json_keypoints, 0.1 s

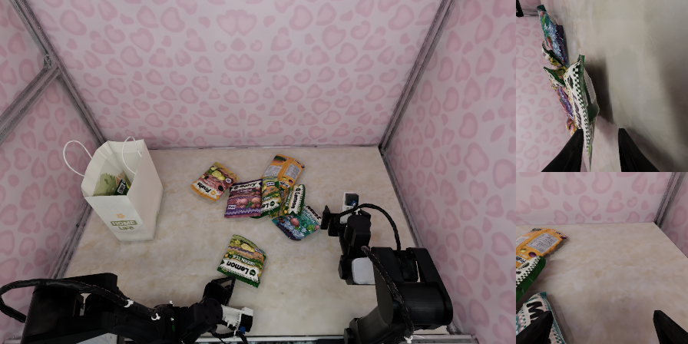R 383 -325 91, 94 -7 -32, -7 -100 1, 93. L 172 25 33, 75 -46 -48, -39 28 -88, 36. Camera -116 -66 880, 64 1 -77, -1 -100 -1
{"right": {"points": [269.9, -315.7, 129.1, 387.4, -268.4, 90.0, 379.0, -381.1, 91.5]}, "left": {"points": [82.6, 80.1, 90.7, 161.4, 32.9, 8.6, 183.3, 17.3, 57.6]}}

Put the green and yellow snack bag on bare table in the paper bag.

{"right": {"points": [269.9, -315.7, 129.3, 387.5, -268.3, 90.2, 379.1, -381.0, 91.7]}, "left": {"points": [94.0, 69.5, 94.8, 171.4, 18.2, 13.8, 193.1, 3.3, 63.6]}}
